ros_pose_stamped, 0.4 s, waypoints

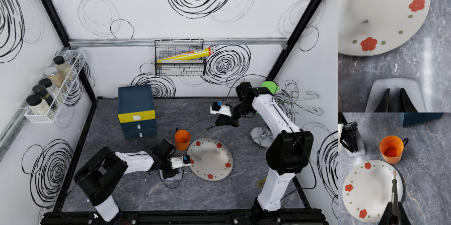R 381 -175 208, 5 59 -81, 100 -9 0, 9. L 219 22 33, 7 -57 -82, -99 -11 -1, 17. Camera -119 74 886, 64 -1 -77, -1 -100 1
right_pose: {position: {x: 0.3810, y: -0.1746, z: 0.2082}, orientation: {x: -0.701, y: -0.641, z: -0.229, w: 0.211}}
right_gripper: {position: 0.0091}
left_pose: {position: {x: 0.2188, y: 0.0217, z: 0.0333}, orientation: {x: 0.708, y: -0.638, z: 0.228, w: 0.200}}
left_gripper: {position: 0.0173}

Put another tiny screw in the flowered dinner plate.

right_pose: {position: {x: 0.3810, y: -0.1746, z: 0.2082}, orientation: {x: -0.701, y: -0.641, z: -0.228, w: 0.212}}
right_gripper: {position: 0.0000}
left_pose: {position: {x: 0.2184, y: 0.0219, z: 0.0331}, orientation: {x: 0.707, y: -0.638, z: 0.229, w: 0.201}}
left_gripper: {position: 0.0121}
